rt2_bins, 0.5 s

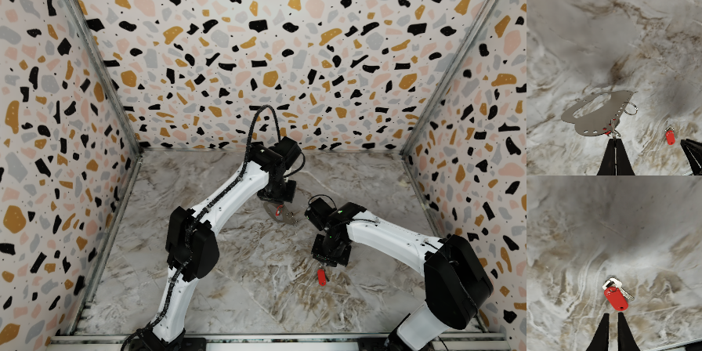R 226 -136 62, -1 -1 -100, -39 -92 1, 9. L 378 -1 167, 21 -23 -95, -31 -94 16, 2. Camera -115 75 875, 64 -2 -77, -1 -100 2

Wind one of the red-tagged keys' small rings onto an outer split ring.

0 128 128 128 128 128 128 234 131 125 129 128 127 131 255
